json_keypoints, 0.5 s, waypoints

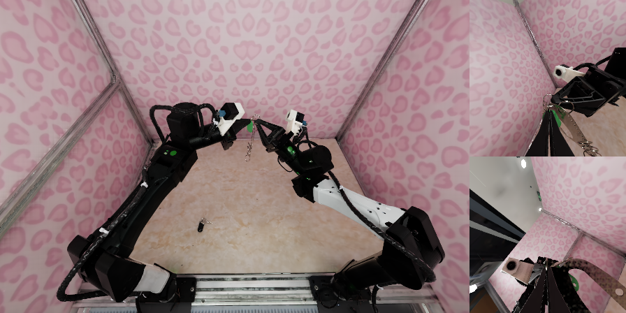R 371 -15 450, 51 70 49, 59 13 -80, 2. L 372 25 454, 45 -89 -2, -82 -40 -41, 2. Camera -49 60 800, 64 0 -77, -1 -100 -1
{"right": {"points": [310.0, -99.5, 390.7, 365.0, -16.4, 458.5, 377.6, -13.5, 441.2]}, "left": {"points": [317.8, 132.6, 456.2, 363.1, 21.1, 449.3, 380.7, 29.8, 458.1]}}

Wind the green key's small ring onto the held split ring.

{"right": {"points": [311.9, -98.3, 388.5, 369.0, -16.2, 455.5, 378.3, -11.3, 438.6]}, "left": {"points": [329.0, 137.3, 439.6, 365.5, 22.9, 448.1, 381.7, 30.5, 457.7]}}
